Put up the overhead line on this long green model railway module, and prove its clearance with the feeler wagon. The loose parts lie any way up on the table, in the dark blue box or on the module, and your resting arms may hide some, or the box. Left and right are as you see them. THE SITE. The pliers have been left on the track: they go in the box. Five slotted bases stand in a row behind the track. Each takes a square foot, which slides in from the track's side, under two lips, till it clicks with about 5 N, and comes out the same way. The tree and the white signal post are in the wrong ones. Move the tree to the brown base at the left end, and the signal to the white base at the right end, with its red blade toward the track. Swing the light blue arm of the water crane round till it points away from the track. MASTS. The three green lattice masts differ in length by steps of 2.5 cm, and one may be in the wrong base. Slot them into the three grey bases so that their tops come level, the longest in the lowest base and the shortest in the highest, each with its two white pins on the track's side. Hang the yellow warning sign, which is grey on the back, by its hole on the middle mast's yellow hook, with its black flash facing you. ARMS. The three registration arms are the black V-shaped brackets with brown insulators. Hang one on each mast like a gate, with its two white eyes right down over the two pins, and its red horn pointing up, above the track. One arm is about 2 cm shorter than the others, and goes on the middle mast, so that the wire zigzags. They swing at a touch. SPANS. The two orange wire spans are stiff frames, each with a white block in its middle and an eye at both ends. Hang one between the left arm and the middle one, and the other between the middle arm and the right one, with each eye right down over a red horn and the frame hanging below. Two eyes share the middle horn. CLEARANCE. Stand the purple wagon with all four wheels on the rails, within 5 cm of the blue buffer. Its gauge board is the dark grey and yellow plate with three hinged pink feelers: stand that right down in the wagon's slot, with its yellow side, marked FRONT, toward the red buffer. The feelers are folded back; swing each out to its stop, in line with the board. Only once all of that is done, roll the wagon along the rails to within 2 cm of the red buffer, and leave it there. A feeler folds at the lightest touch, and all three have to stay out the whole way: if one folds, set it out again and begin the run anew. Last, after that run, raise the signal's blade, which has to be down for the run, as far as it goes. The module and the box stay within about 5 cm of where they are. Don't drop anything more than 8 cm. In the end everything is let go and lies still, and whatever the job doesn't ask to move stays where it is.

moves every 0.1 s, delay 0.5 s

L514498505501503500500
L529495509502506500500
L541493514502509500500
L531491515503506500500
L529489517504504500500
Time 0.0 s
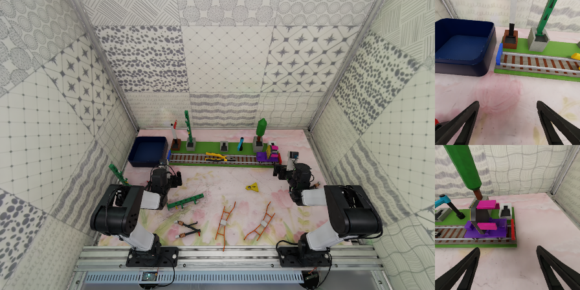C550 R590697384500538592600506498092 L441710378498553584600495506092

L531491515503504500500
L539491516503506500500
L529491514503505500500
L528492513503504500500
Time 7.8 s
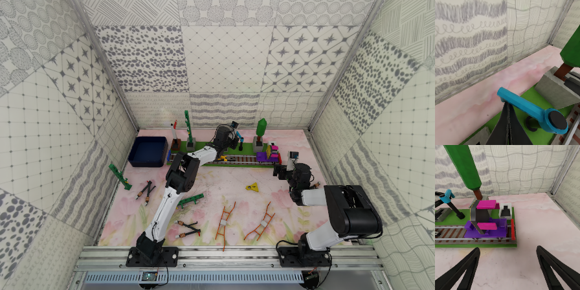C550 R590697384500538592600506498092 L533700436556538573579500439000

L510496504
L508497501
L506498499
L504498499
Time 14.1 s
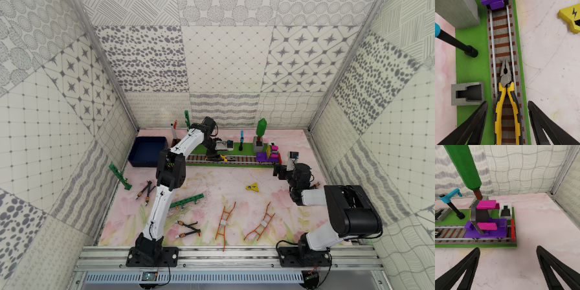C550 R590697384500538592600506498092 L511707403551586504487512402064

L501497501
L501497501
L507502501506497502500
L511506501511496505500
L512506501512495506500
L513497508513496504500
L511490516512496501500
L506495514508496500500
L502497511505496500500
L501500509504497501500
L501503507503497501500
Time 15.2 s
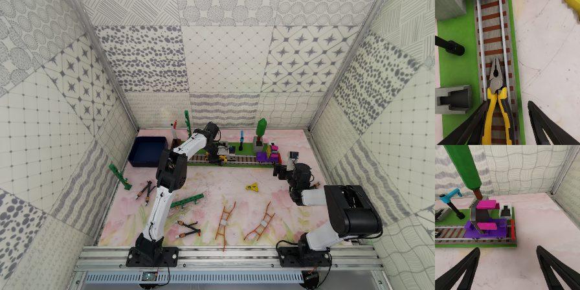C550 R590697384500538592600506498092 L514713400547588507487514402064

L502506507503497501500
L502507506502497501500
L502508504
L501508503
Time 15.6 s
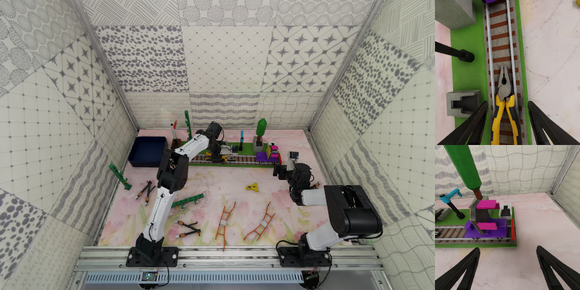C550 R590697384500538592600506498092 L517712402547587513488521403064

L501508502
L500508502
L500509502
L500508502
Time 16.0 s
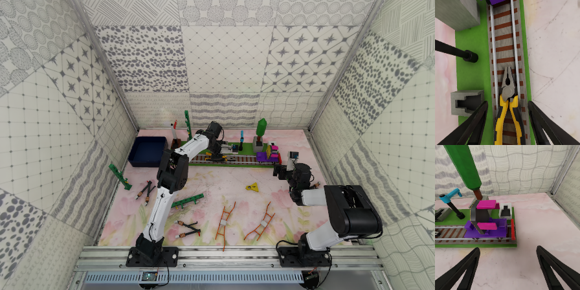C550 R590697384500538592600506498092 L517711404548587515489522403064

L499508501
L499508500
L499506499
L499502499
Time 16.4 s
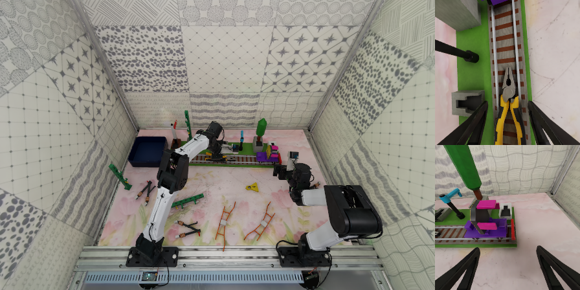C550 R590697384500538592600506498092 L517711404547587515490523403064

hold
hold
hold
L500499500500501500460
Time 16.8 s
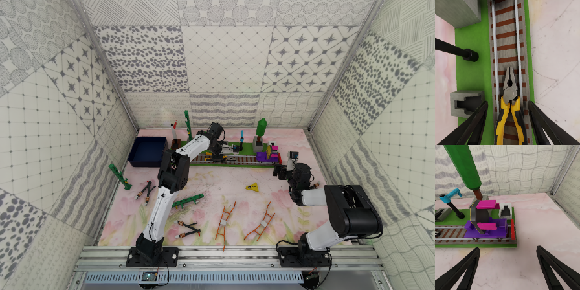C550 R590697384500538592600506498092 L517713405546587517491523403064

L500499500500501500460
L500499500500501500460
L500499501500501500468
L500499501501501500468
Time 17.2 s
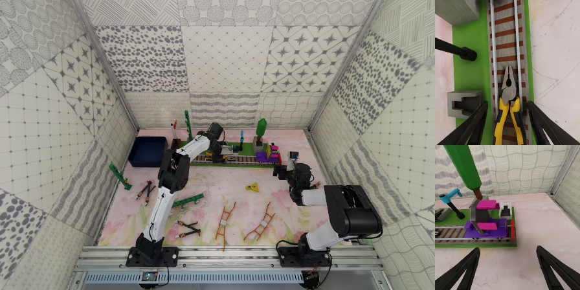C550 R590697384500538592600506498092 L517714404546587516491523403064

L500499501500500500468
hold
hold
hold
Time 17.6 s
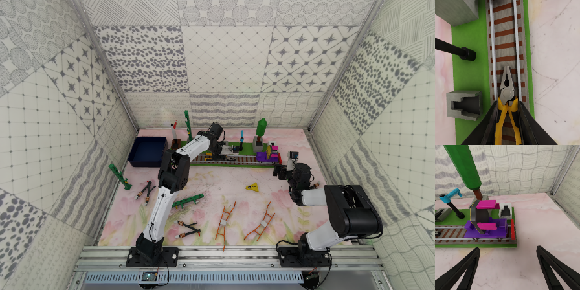C550 R590697384500538592600506498092 L517714404546588516491522403033

hold
hold
hold
hold
L501493500
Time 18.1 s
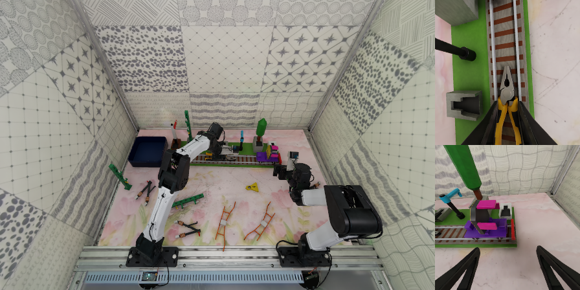C550 R590697384500538592600506498092 L517714404546588516491522403033

L501487500
L500474500
L500461500
L482451499504496499490
L463448495505491499490
L453452487505489500490
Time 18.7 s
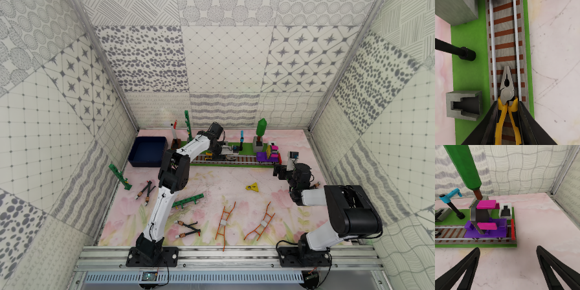C550 R590697384500538592600506498092 L517714404545588516491522403033

L450444492508488499490
L456441499512488497490
L460447501513488497490
L460456499511488498490
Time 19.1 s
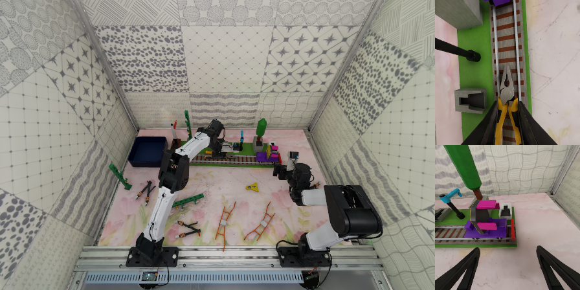C550 R590697384500538592600506498092 L516709403544589514491519402033

L459461499510488499490
L456464503511488499490
L454464505511487499490
L454465506512488499490
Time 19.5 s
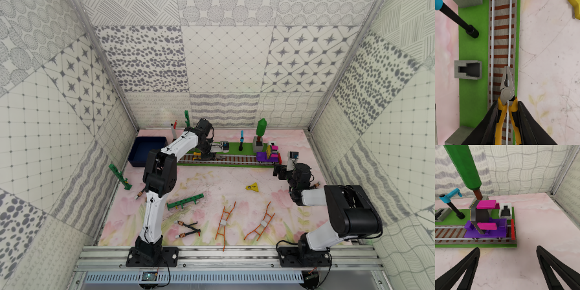C550 R590697384500538592600506498092 L502703398540590516499518402033

L454466509512487499490
L454468509512488500490
L454470510512488500490
L454472511512488500490
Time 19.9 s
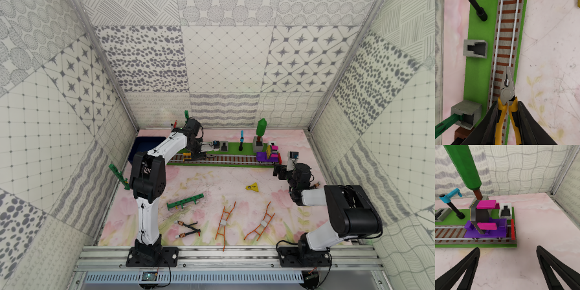C550 R590697384500538592600506498092 L489697396537590523509521403033

L453473511512488500490
L454473512512489501490
L454475514512489501490
L454476516512489502490
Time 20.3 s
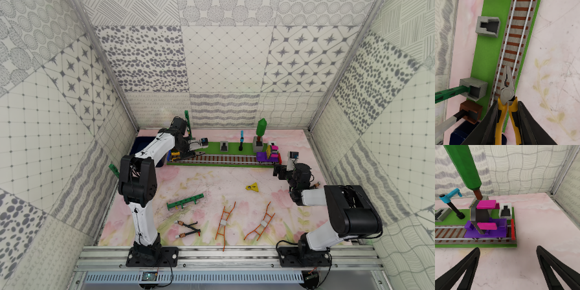C550 R590697384500538592600506498092 L473694397533589531522525406032

L455477516512490502490
L456480518512490503490
L456483521512490503490
L456486523512490503490
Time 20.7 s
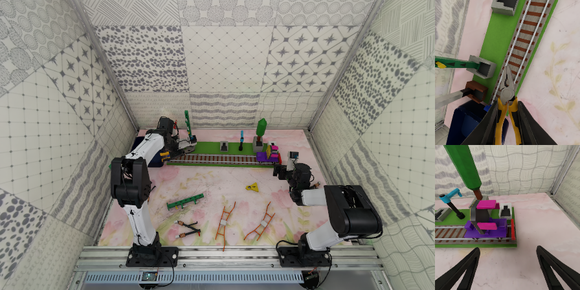C550 R590697384500538592600506498092 L458693400528589537534527410032

L457491528511491503490
L457496532510491503490
L460495535511491503490
L460493536512491504490
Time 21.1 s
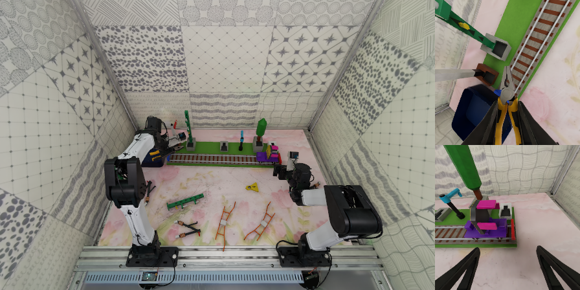C550 R590697384500538592600506498092 L444692404522587543543531415032

L459492536512491504490
L468487531511493503490
L471488528511493503490
L474488524510493503490
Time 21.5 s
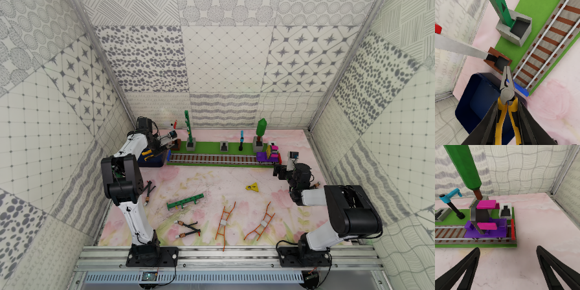C550 R590697384500538592600506498092 L431696409517587547551533420032

L476490523510494503490
L475493523510494503490
L478496519509495503490
L480501516508495503490
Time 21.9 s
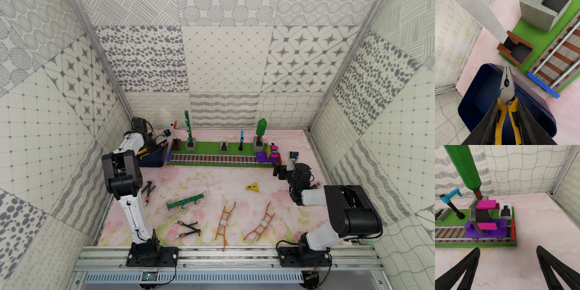C550 R590697384500538592600506498092 L421701416512586550556536425032

L484505511506495502490
L487509508505496502490
L489513505504496502489
L492517502503497501500
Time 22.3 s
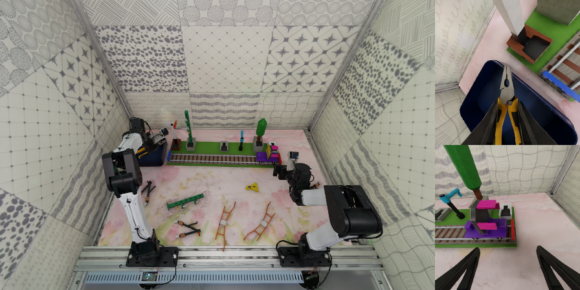C550 R590697384500538592600506498092 L417702419510585552557538428032

L494521500501497501500
L494521499501497501500
L495521498
L496521495
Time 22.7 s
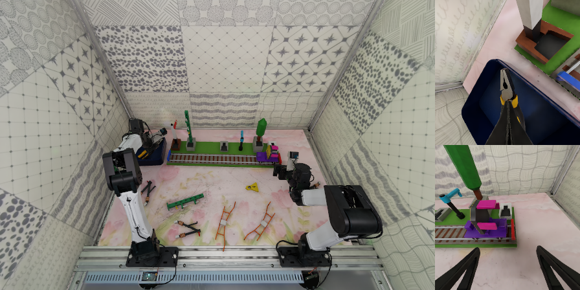C550 R590697384500538592600506498092 L414704423508582557558543431000

L496524493497497500500
L496527491496497499500
L497530490496497499500
L497533490495497499500
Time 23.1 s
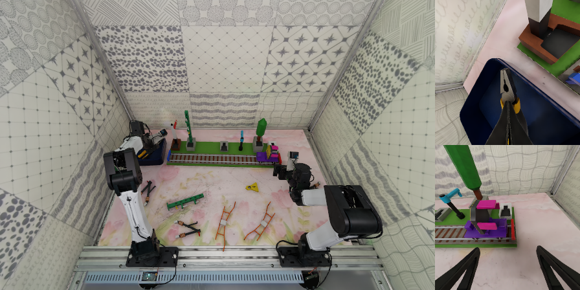C550 R590697384500538592600506498092 L413707425507580560558546433000

L497536488494497499500
L498535486493497498500
L498535484492497498500
L498535483491497498500
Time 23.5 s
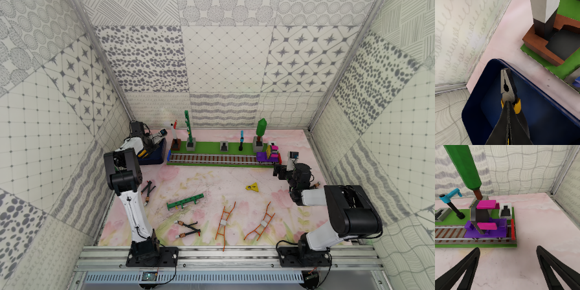C550 R590697384500538592600506498092 L413707426506578563558548434000

L498535482490497498500
L499535482490497498500
L499535482490497498500
L499535482490498498500
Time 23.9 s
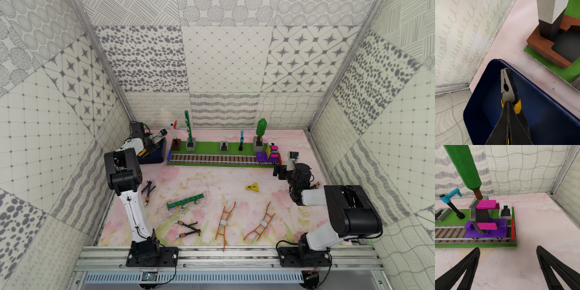C550 R590697384500538592600506498092 L413707428506576565557551436000

L500533482489498498500
L500533481489498498500
L500533481489498498500
L500533481489498498500
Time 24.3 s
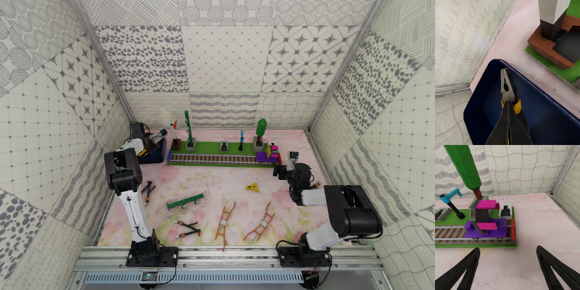C550 R590697384500538592600506498092 L413707428506575566558552437000

L500533481488498498500
L500533481488498498500
L500532481488498498500
L500532481488498498500
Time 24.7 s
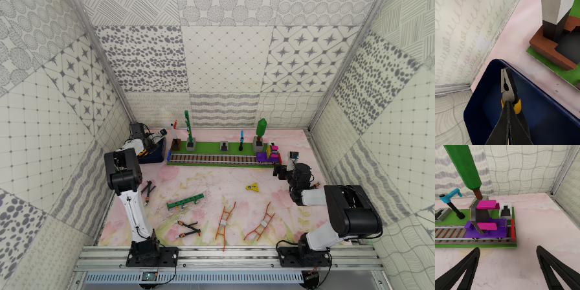C550 R590697384500538592600506498092 L413707429506574567558553438000

L500532481488498498500
L500533481488498498500
L500500500500500500500
hold
L500502499
L500503498
L499500495
L499497493
L498497491496500495540
L496497489493500489540
L497499487490501484540
L503506483486503480522
L504507482485503479515
L507509479484503477505
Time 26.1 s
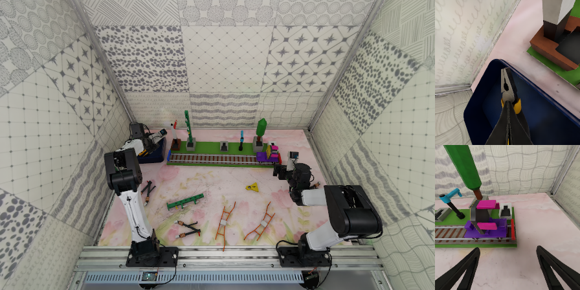C550 R590697384500538592600506498092 L412706429506573568558553438007

L507509477483503477500
L507507477483503477500
L508506479486503483500
L509504481489502488500
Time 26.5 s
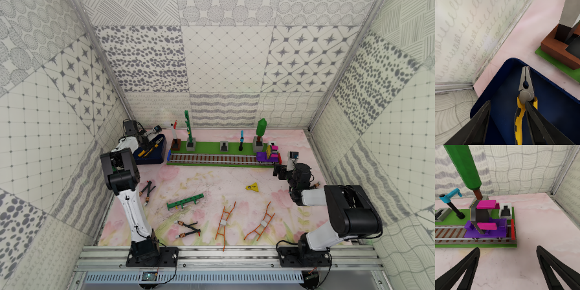C550 R590697384500538592600506498092 L408703430513573568563546438057

L509503483491501493500
L509502486493501495500
L508502488494501496500
L508502489495501497500
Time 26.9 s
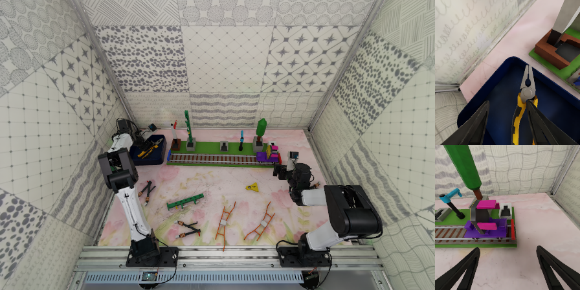C550 R590697384500538592600506498092 L407704429528575560569528433060

L508501490495501497500
L507501491495501498500
L504501492496501499500
L502501495
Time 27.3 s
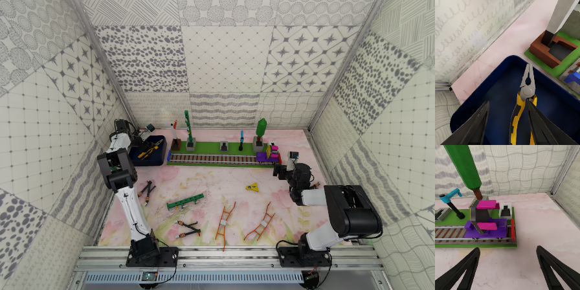C550 R590697384500538592600506498092 L407705427532575557570522432060

L500500497
hold
L498500499
hold
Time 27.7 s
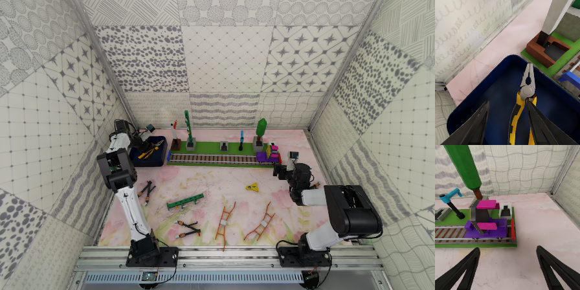C550 R590697384500538592600506498092 L408705425535576555570517431060

hold
hold
hold
hold
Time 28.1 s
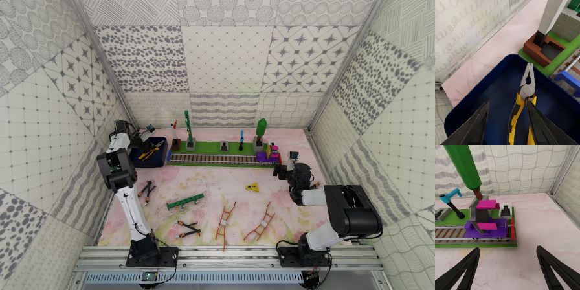C550 R590697384500538592600506498092 L409705424536577553570515431060

L501499494499502500500
L502498489498504500500
L504498485498506499500
L506498485498506498500
L505497486498505498500
L504497491499504498500
L503496492500503498500
L503495493500503498500
L503494492500504498500
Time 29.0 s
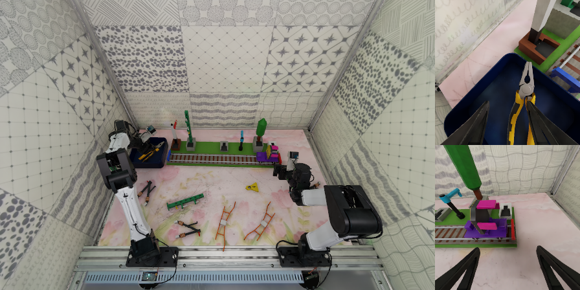C550 R590697384500538592600506498092 L410706422537578550567515428060

L503494492500504498500
L502493496501503498500
L500491501503501499500
L497486511508500500500
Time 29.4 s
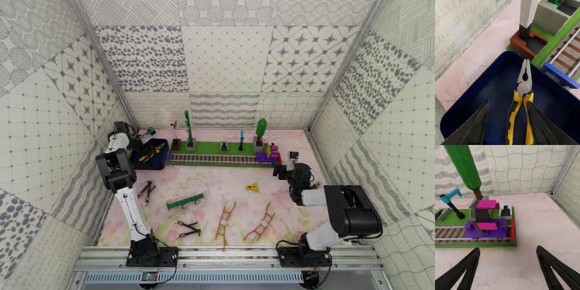C550 R590697384500538592600506498092 L411706419540579547565512425060

L495482518511499500500
L494480521512499500500
L494479522513499501500
L494479521512499500500
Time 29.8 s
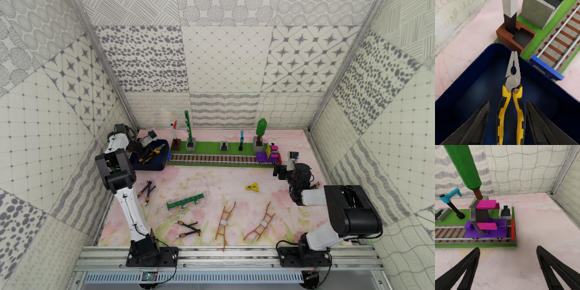C550 R590697384500538592600506498092 L412708413543581539562505422060

L494480520512499500500
L495481517510499500500
L497484513508499500500
L499487509505500501500
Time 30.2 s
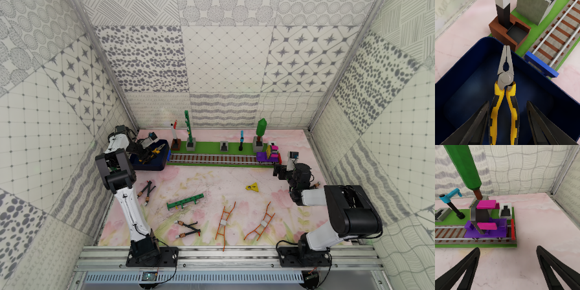C550 R590697384500538592600506498092 L413710410544583535561501421060

L500491504503500501500
L500493502
L501495500
L501498499
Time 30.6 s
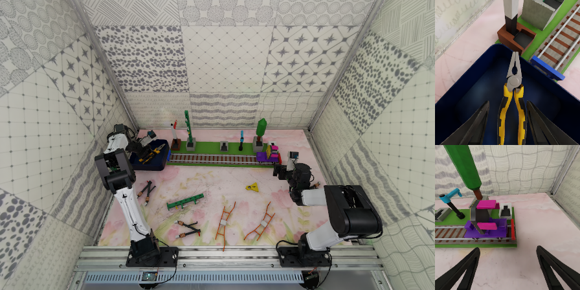C550 R590697384500538592600506498092 L412708414544580541562506422060

hold
L501501499
L501502498
L501502498
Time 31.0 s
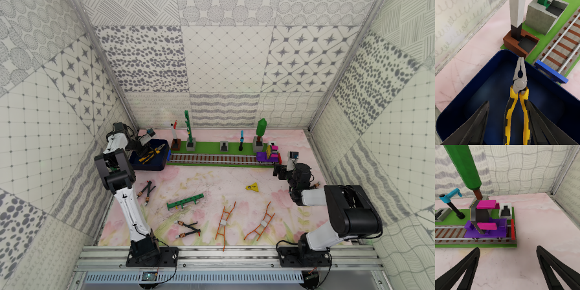C550 R590697384500538592600506498092 L411706416543579544562510422060

L501502498
L501502498
L501502498
L500502498
L500502498
L500503498
L501503498
L500503498499500500524
L500502499499500500524
L500501499499500500513
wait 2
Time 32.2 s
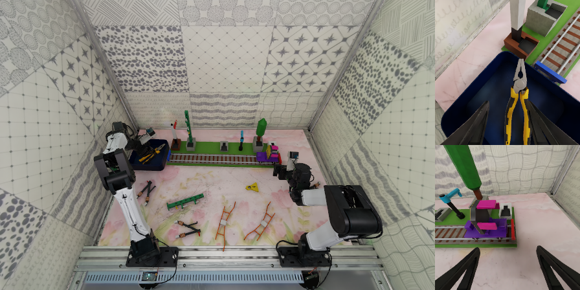C550 R590697384500538592600506498092 L411704416543578545562510422060

hold
L507500503501502500500
L513499505501503501500
L512499505501503501500
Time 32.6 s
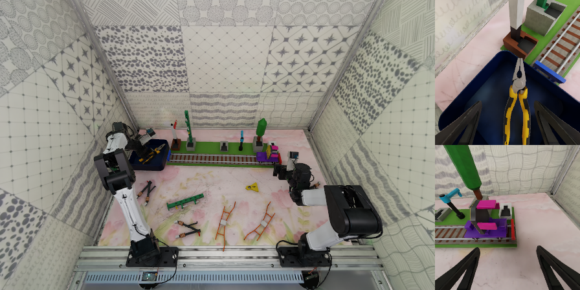C550 R590697384500538592600506498092 L412705415543579544562510422083

L511502503
L507505502502501500500
L504508500
L503509499503500500500
L503507501504500500500
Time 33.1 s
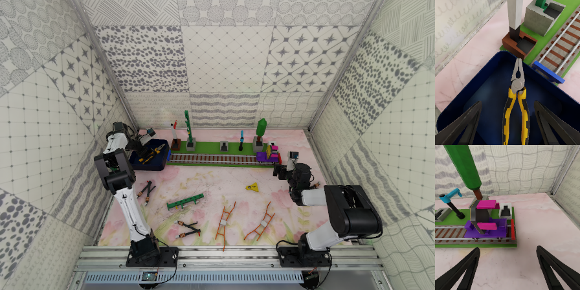C550 R590697384500538592600506498092 L412705415543579544562509422083

L503504503505500500500
L503501505505500500500
L503501505505500500500
L505502504504500499500
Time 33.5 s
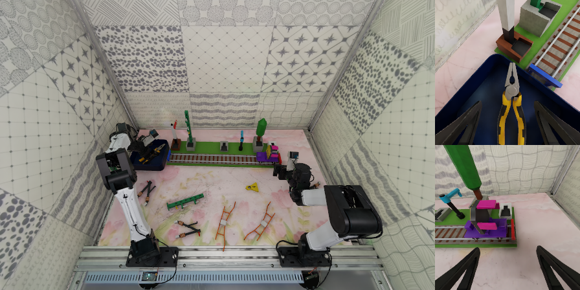C550 R590697384500538592600506498092 L415707415545579542560508421083

L505502503503501499500
L504500504503501499500
L504498504503501499500
L505498504503501499500
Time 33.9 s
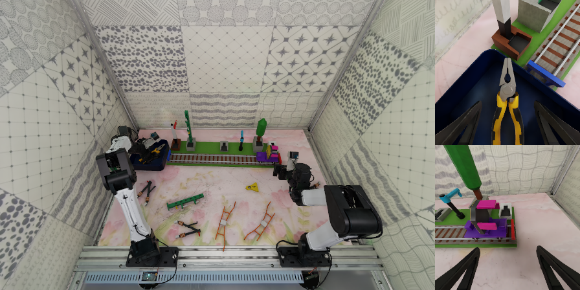C550 R590697384500538592600506498092 L416710414544579543560509421083

L505498503
L505498503
L504497503
L503497502
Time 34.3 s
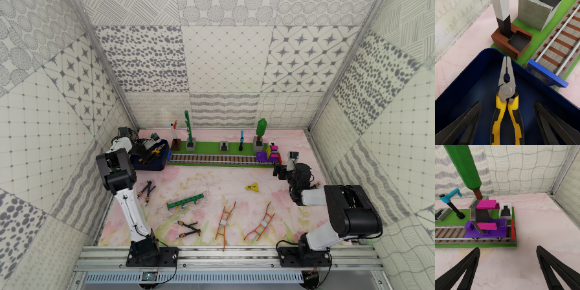C550 R590697384500538592600506498092 L416711414544578544560511421083

L502497501
hold
hold
hold
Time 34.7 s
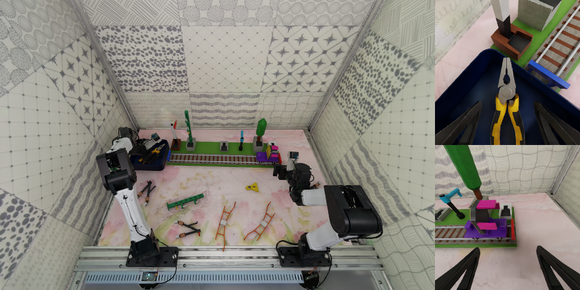C550 R590697384500538592600506498092 L416711414544578545560512421083

hold
hold
hold
hold
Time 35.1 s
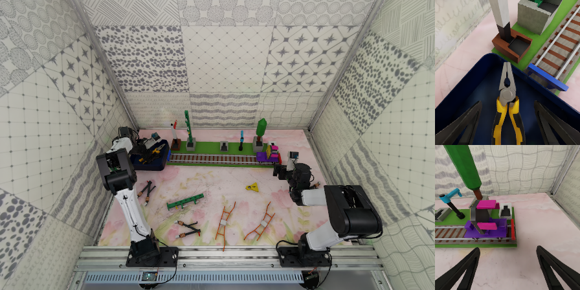C550 R590697384500538592600506498092 L417710415545577546560513421083

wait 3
L500501499499500500460
L500501500499500500460
L500501500499500500460
L499501500499500500460
L499501500499500500464
L499501500499500500465
L499501500500500500465
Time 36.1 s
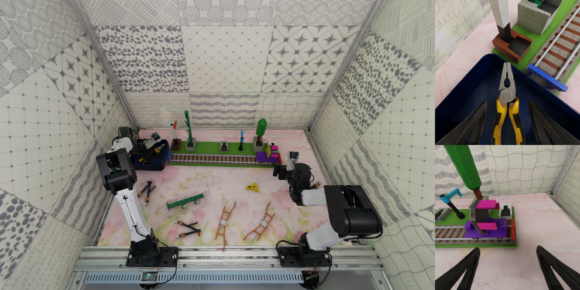C550 R590697384500538592600506498092 L417710415545576546560513421055

hold
hold
hold
hold
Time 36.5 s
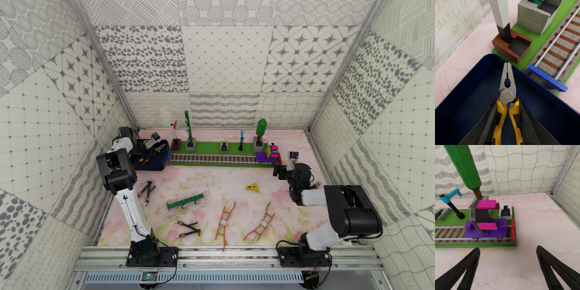C550 R590697384500538592600506498092 L417710415545576546560512421036

L499498499
L500495499
L500492499
L499489500
L492489502499497502490
L484489504498494504490
L478489508498491505490
L476492509497490506490
L482502507496492507490
L487511505494494508490
L491520502493496508490
